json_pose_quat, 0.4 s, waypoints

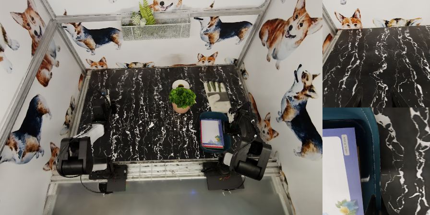R 186 -364 60, 13 3 -99, -14 -99 -4, 2. L 381 314 134, 90 4 -44, 2 -100 -6, 40. Camera -191 1 983, 52 1 -86, -3 -100 -3
{"right": {"position": [0.186, -0.364, 0.060], "rotation": [0.018, -0.995, 0.070, -0.065], "gripper": 0.002}, "left": {"position": [0.381, 0.314, 0.134], "rotation": [0.030, -0.847, 0.009, -0.531], "gripper": 0.040}}

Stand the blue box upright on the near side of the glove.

{"right": {"position": [0.193, -0.361, 0.057], "rotation": [0.033, -0.993, 0.060, -0.093], "gripper": 0.000}, "left": {"position": [0.380, 0.313, 0.134]}}
